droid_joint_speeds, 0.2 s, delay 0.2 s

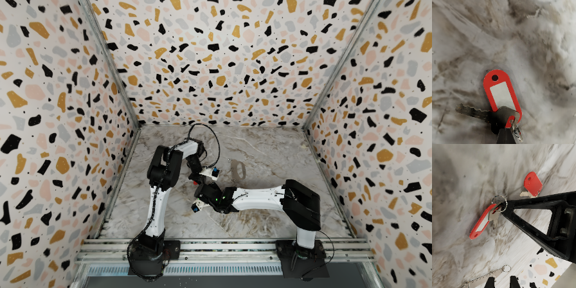R joints 69 110 70 -20 36 -68, 247 74 75, 69 17 -70, 53 54 66, 12. L joints -21 130 93 -75 26 91, 292 119 19, -46 -30 -84, -87 34 36, 0. Camera -144 77 874, 64 -3 -76, -1 -100 3

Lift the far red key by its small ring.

[0.00, 0.00, 0.00, 0.00, 0.00, 0.00, 0.87, 0.01, 0.01, 0.00, 0.00, 0.00, 0.01, 1.00]
